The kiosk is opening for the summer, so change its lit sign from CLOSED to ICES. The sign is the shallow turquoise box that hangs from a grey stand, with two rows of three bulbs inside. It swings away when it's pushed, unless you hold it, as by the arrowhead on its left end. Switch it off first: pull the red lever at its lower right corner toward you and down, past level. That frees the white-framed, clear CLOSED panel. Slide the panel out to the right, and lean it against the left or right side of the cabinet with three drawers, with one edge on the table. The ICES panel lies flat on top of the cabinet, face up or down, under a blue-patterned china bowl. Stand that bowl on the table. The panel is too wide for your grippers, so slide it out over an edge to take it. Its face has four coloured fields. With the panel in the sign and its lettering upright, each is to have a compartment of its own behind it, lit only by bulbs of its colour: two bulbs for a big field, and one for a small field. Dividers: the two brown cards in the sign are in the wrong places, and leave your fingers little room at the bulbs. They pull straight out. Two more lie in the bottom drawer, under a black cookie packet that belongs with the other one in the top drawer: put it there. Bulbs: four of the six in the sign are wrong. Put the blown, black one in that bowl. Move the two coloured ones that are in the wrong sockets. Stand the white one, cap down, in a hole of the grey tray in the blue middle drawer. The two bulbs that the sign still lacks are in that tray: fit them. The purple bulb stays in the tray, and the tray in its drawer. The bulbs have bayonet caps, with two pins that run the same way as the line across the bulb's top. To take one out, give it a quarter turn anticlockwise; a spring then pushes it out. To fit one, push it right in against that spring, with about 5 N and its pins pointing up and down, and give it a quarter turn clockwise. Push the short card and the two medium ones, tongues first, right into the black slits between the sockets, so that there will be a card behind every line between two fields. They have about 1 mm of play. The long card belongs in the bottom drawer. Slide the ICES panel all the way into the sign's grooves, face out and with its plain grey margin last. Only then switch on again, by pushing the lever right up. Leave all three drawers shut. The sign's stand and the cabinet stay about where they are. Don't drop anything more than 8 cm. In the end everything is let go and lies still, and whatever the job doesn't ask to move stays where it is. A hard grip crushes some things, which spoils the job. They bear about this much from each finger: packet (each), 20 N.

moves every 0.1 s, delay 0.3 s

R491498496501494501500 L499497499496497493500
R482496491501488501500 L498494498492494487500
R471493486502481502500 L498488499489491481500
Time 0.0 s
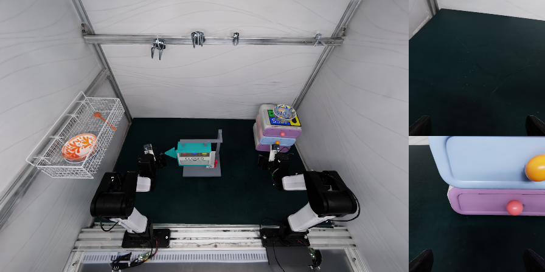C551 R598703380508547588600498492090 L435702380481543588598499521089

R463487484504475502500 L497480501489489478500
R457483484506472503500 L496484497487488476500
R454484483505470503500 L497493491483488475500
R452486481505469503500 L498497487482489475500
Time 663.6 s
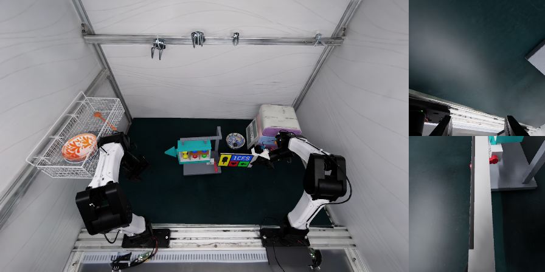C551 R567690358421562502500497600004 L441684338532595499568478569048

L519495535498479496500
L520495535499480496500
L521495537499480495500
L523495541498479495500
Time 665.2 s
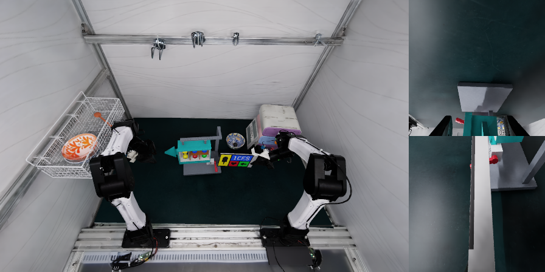C551 R567690358421562502500497600004 L445690365540592504488501599048

L541491513502504498500
L538491512502503498500
L533491511503504498500
L531491510503504498500
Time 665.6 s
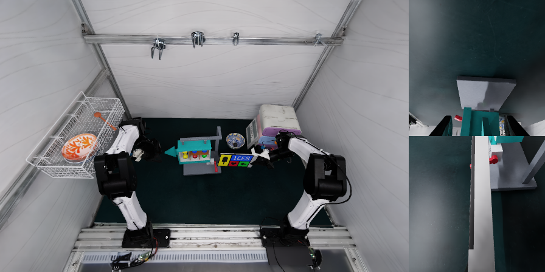C551 R567690358421562502500497600004 L451689366540592502488503599048

L532491510503504498500
L534492510503505498500
L535492510502505498500
L534492509502505498500
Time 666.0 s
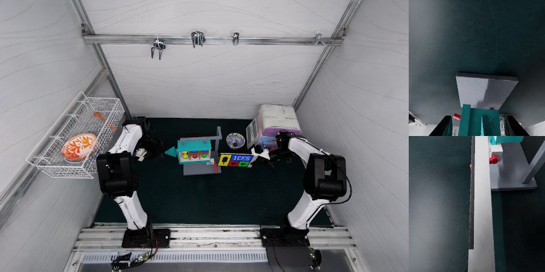C551 R567690358421562502500497600004 L454689367540592501487505599048

L530491509503505498500
L528491506503505498500
L526491506503505498500
L526491506503505498500
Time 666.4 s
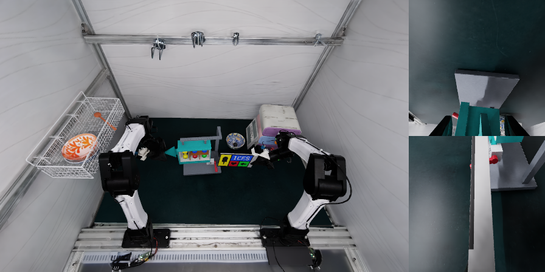C551 R567690358421562502500497600004 L457690368540592500487506599048

L526491506503505498500
L526491506503505498500
L523493504503505498500
L516496502502503498500
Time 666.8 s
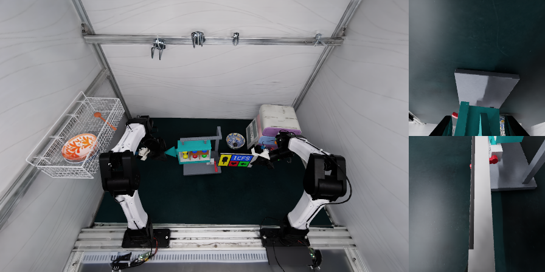C551 R567690358421562502500497600004 L458689368540592500487506599048

L507499501
L502499502
L501500502
L501500502
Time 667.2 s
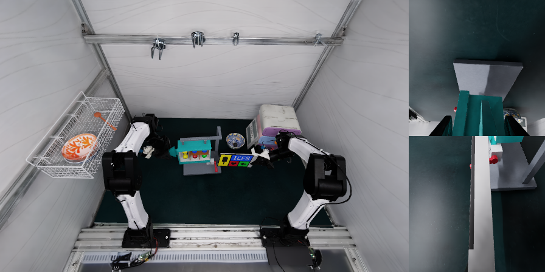C551 R567690358421562502500497600004 L463687369541591500491504600048

hold
hold
hold
hold
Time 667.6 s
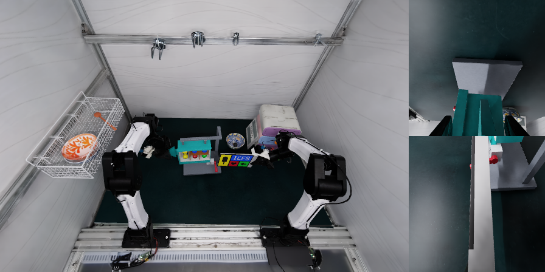C551 R567690358421562502500497600004 L464687369542591501491503600048

hold
L501500500500500500489
L502500501499500500489
L502500502499500500485
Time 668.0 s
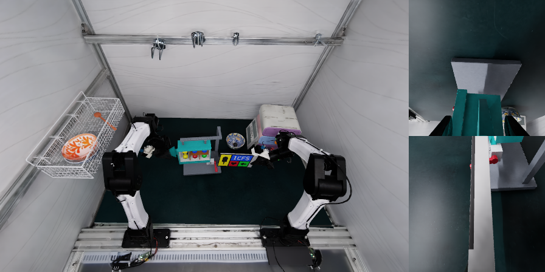C551 R567690358421562502500497600004 L464687370542591501491503600048

L503500503500500500491
L502500503500500500465
L501500502499500500470
L500500501499500500488
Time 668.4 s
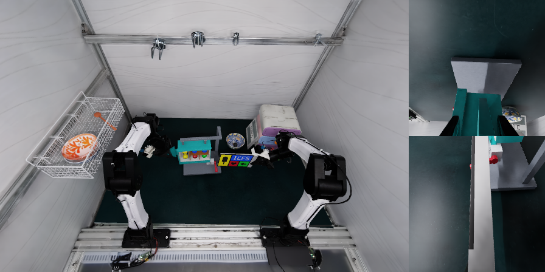C551 R567690358421562502500497600004 L465687370542591501491503600030

L500500502499498500490
L500500502499498500490
L500500502499498500490
L500500502
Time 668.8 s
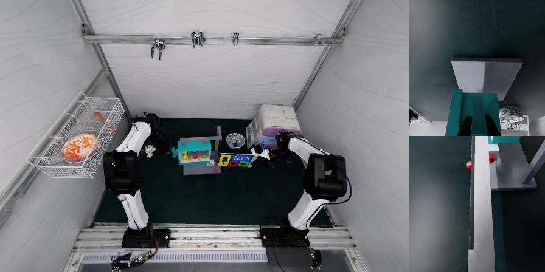C551 R567690358421562502500497600004 L465687370542591501493503600010

L500500503
L500500503
L500500503
L500500504
